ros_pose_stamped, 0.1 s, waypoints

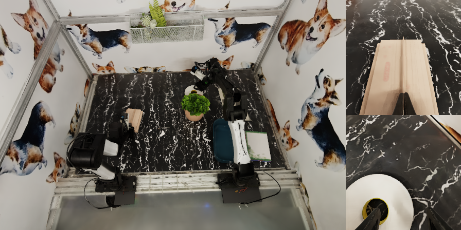R 598 -160 48, 38 44 -81, 77 -64 2, 62. L 325 263 34, 84 -14 -53, -17 -99 1, 2. Camera -191 1 983, 52 1 -86, -3 -100 -3
right_pose: {position: {x: 0.5980, y: -0.1603, z: 0.0485}, orientation: {x: -0.860, y: -0.409, z: -0.280, w: 0.120}}
right_gripper: {position: 0.0622}
left_pose: {position: {x: 0.3252, y: 0.2631, z: 0.0344}, orientation: {x: 0.871, y: -0.072, z: 0.484, w: 0.043}}
left_gripper: {position: 0.0021}

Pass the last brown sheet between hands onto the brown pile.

right_pose: {position: {x: 0.5948, y: -0.1566, z: 0.0163}, orientation: {x: -0.864, y: -0.410, z: -0.264, w: 0.125}}
left_pose: {position: {x: 0.3218, y: 0.2635, z: 0.0343}, orientation: {x: 0.864, y: -0.072, z: 0.496, w: 0.043}}
left_gripper: {position: 0.0000}
